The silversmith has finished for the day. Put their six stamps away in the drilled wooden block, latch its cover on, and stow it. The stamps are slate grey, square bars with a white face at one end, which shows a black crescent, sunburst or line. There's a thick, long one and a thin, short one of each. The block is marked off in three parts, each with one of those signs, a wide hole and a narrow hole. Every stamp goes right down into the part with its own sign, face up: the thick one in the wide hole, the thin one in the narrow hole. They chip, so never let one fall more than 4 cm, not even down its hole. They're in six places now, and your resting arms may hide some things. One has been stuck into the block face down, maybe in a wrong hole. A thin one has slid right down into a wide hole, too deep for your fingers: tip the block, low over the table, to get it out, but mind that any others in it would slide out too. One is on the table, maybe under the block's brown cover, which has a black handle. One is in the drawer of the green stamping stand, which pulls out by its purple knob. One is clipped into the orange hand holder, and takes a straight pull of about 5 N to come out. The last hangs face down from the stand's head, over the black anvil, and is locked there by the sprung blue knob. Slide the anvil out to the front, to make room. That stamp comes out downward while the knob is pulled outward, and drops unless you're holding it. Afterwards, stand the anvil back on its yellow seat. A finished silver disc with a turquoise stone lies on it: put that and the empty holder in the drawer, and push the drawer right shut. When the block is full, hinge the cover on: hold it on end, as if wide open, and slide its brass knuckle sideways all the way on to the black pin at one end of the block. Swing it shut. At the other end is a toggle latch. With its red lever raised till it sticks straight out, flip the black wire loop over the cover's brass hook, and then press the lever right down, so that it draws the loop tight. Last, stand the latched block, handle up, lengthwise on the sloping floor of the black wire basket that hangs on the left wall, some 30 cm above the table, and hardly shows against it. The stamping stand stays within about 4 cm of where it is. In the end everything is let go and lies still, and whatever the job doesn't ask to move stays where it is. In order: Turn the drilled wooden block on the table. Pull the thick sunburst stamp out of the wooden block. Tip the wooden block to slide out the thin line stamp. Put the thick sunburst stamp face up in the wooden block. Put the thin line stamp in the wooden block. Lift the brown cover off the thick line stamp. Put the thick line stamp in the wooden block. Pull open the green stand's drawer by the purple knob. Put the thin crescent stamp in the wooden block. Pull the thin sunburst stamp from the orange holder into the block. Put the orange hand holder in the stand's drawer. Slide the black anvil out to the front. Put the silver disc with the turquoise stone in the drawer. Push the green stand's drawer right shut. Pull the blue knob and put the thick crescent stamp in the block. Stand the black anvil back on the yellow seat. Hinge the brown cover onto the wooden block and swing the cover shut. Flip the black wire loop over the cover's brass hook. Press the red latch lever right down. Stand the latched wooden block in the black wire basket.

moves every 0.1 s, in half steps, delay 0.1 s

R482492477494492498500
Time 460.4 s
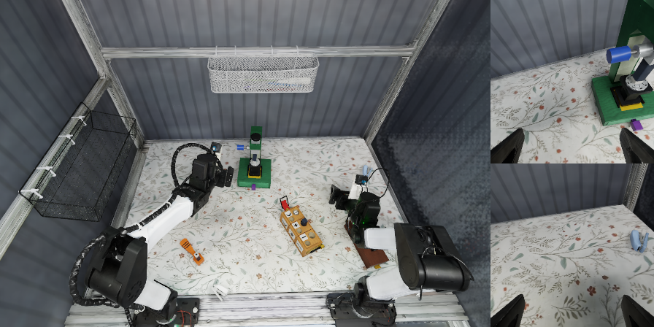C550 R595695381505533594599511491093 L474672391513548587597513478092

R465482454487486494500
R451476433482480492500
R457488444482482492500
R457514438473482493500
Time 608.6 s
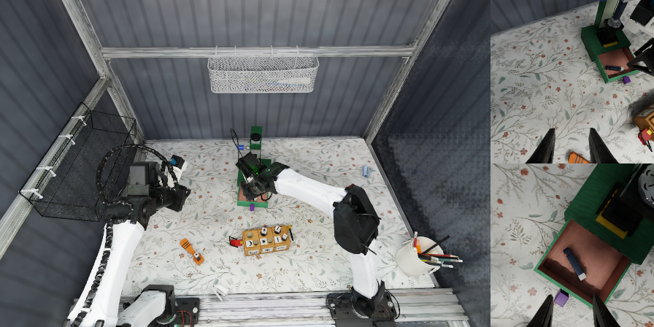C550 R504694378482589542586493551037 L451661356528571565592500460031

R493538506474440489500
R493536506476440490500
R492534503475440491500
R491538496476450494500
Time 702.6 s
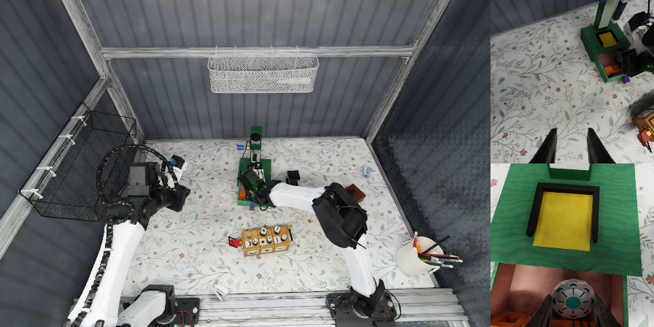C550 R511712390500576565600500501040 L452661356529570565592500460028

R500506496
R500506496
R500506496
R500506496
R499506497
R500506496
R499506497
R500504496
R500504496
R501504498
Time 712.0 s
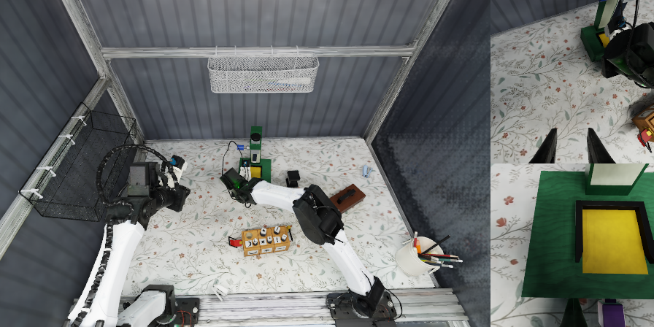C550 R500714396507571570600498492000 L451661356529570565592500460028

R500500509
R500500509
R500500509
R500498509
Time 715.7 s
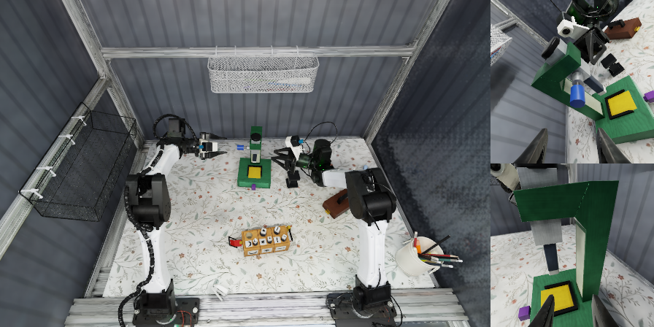C550 R527682411406507533533501594037 L483668411597520517497572431046

R475488463498464506500 L517508490495512496500
R469492465496468505500 L508510486492508494500
R465494470496468505500 L506508487492508494500
R463496469494470504500 L507508488492506494500
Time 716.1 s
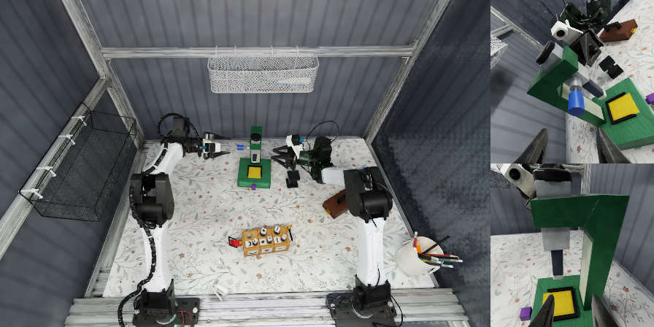C550 R526680411403504524524497597037 L485668412597520513494574433046

R463496469494470504500 L507508488492506494500
R462496468492470503500 L506508492493506497500
R462496468492470503500 L505510493493504497500
R465500465490474502500 L504510495494502498500
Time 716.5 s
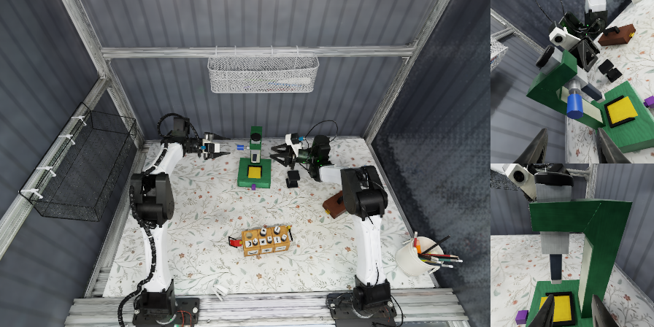C550 R525679412402501520520494598037 L485668411598518512494573432046

R472502464489478500500 L503502497
R477502464487480499500
R478502466487480499500 L500494500
R478502466487482499500 L500494500
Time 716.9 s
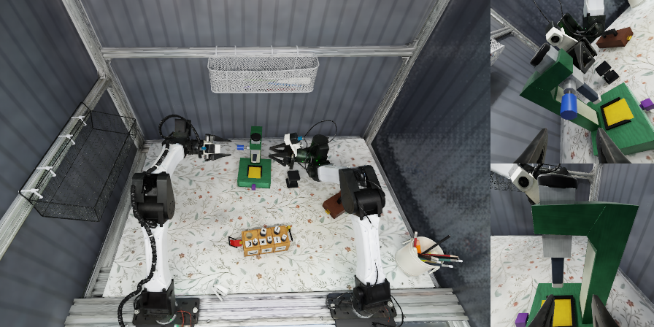C550 R524679412401500516516493598037 L486670410598517510494571430046

R480502470487484499500 L500494500
R485500478490488498500 L498494499
R494498489494494499500 L498494499
R502496496 L498494499
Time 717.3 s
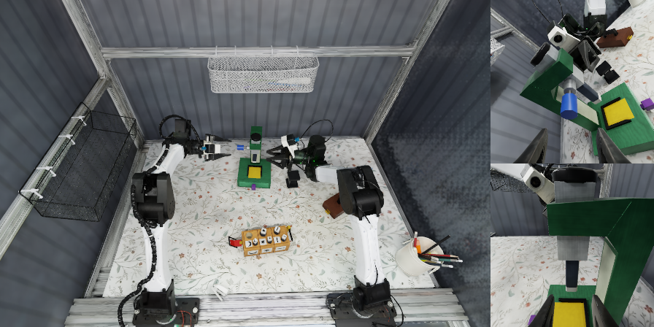C550 R521680408400501509509498600037 L486670410598517510495571430046

R503492499 L498494499
R502492501 L500494500
R504492502 L498492499
R504492502 L498494499
R502492501 L500494500
R502492501 L500494500
R502492501 L498494499
R502492501 L500494500
R500492500 L500494500
R500494500 L500496500
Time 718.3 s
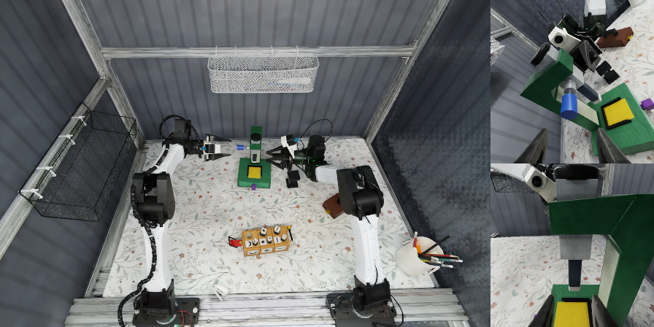C550 R521680407400501508508500600037 L486670410598517510495571430046

R500496500
hold
hold
hold
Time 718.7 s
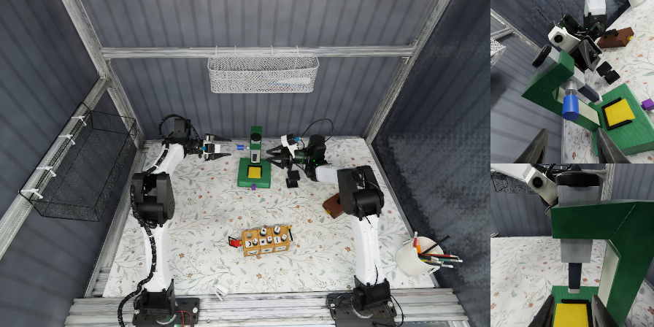C550 R521679407400501508508499600037 L486669410598517510495572430046

hold
R481502503 L518502503499500502500
R465502505 L534504506
R456500507 L544504508498500504500
R452500510 L544508508
R464508513 L528508510
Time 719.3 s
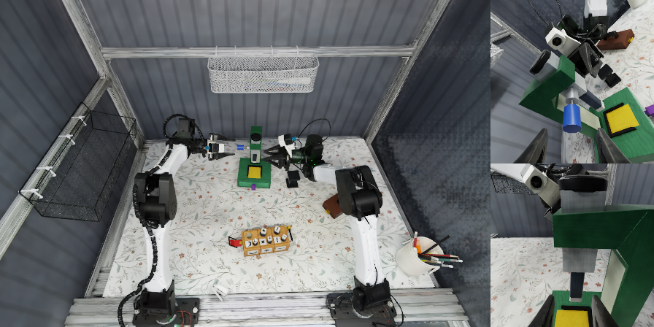C550 R517678407400500507507497600037 L491669410598517508493572430046

R474518515494504499500 L518510514
R480526515492504499500 L513514514
R478528516492502499500 L517516512
R474528515492502499500 L520518509
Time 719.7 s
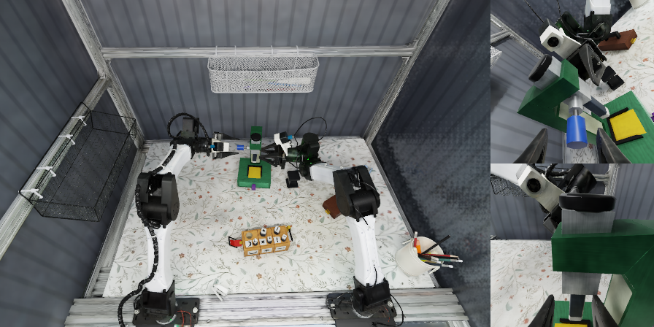C550 R514676407400500508508496600037 L494668411598518509493572431046

R468528512494502499500 L522520510
R466528509 L519518511
R473532508494500499500 L513516510
R481534509494500499500 L507518509
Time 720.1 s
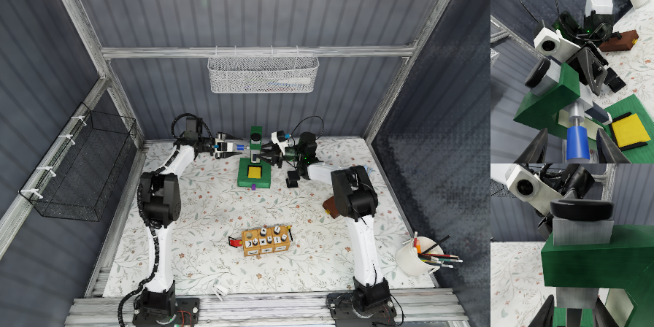C550 R511675408400499509509496599037 L497668411598518508493572431046

R488536508494498498500 L502520510
R489536506494498498500 L500520509
R491536507494498498500 L500520509
R491538507494498498495 L501520507497498503495
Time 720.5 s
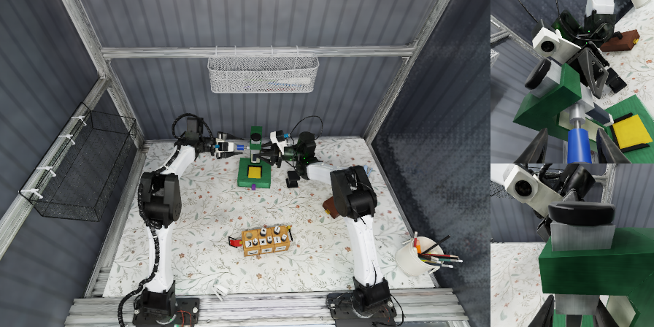C550 R510675408400499509509496599037 L497668411598518509493572431046

R491534505494498498495 L501520507497498503495
R495522502496498498494 L502518505497500503494
R497506501498500499494 L502516505497500501494
R500496500500500500494 L503514503497500501494
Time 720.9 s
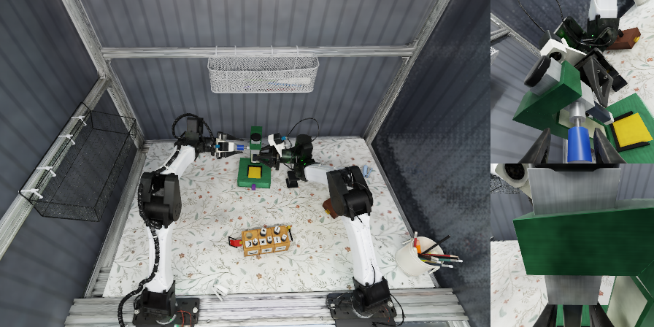C550 R509680409400500509509500600031 L497668411598518510493572431040

R500496500502500501494 L503512503499500502494
R500496500502500501494 L501506503500500500494
R502496501502500501494 L499502502500502500494
R500496500502500501494 L499498502503500499494
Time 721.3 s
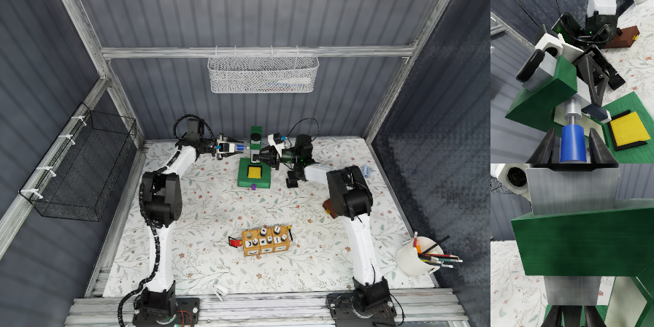C550 R509680409400500509509500600021 L498671412598519510493571430030

R500498500500500500494 L500496500503500499494
R502498501500500500494 L499496497500500500494
R500498500500500500494 L499498497500500500494
R500498500500500500495 L499496497500500500494
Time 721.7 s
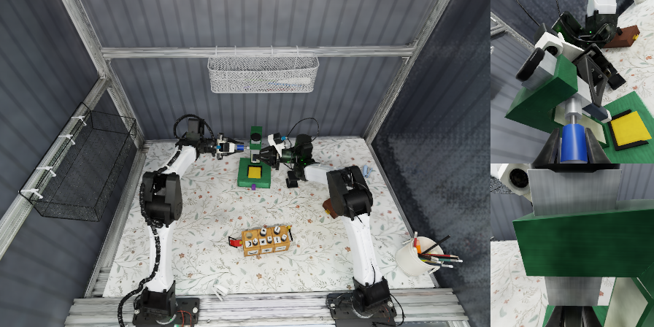C550 R509680409400500508508500600017 L498671412598519509493571430022

R502498501500500500507 L498494499503500499494
L500494500503500499494
L500494500503500499495
L500494500503500499507
